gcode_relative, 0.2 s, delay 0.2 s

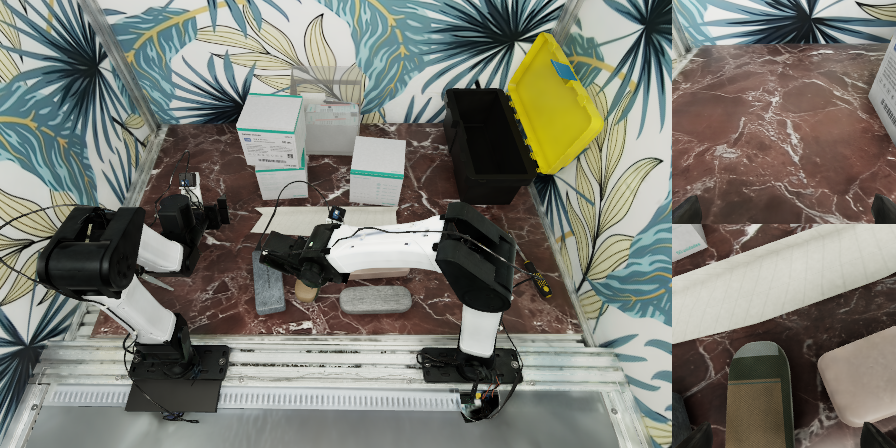R 215 2 97, 62 -6 -78, -27 -95 -14, 82. L 381 312 84, 93 5 -35, 5 -100 -2, 95. Camera -200 -34 832, 56 2 -83, 1 -100 -1

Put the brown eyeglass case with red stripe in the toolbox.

T1 G91 G1 X0.4 Y10.9 Z-6.2 A-0.6 B0.0 C1.2 S80.7
